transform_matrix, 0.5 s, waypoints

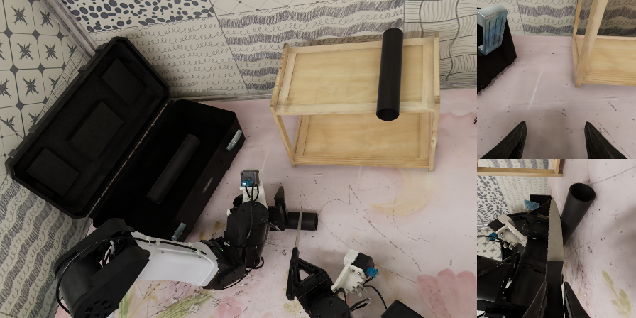R 254 -21 79, 75 63 -22, -18 -14 -97, 18. L 424 75 49, 92 2 -38, 3 -100 1, 61. Camera 0 -205 866, 50 36 -79, 19 -93 -30
right matrix: 0.640 -0.177 0.748 0.254 -0.768 -0.138 0.625 -0.021 -0.007 -0.975 -0.224 0.079; gripper: 0.018
left matrix: 0.382 0.030 0.923 0.424 0.025 -0.999 0.022 0.075 0.924 0.015 -0.383 0.049; gripper: 0.061

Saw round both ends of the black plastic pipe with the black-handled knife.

right matrix: 0.644 -0.171 0.746 0.258 -0.765 -0.135 0.629 -0.017 -0.007 -0.976 -0.218 0.082; gripper: 0.000
left matrix: 0.383 -0.015 0.924 0.421 -0.014 -1.000 -0.011 0.075 0.924 -0.008 -0.383 0.066; gripper: 0.060
